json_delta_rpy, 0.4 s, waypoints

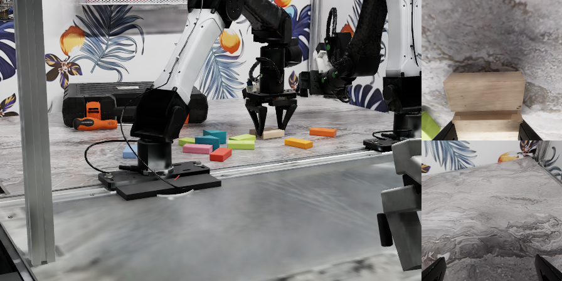R 396 -333 67, 90 -13 -42, -18 -98 -10, 91. L 217 -83 22, -1 0 -100, 1 -100 0, 58. Camera -1104 759 360, 87 -45 -23, -46 -89 0

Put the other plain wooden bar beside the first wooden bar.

{"right": {"position": {"x": 0.1, "y": 0.0, "z": 0.1}}, "left": {"position": {"x": 3.5, "y": 0.2, "z": -2.1}, "rotation": {"roll": -0.3, "pitch": -0.2, "yaw": 0.0}, "grip": 0.52}}
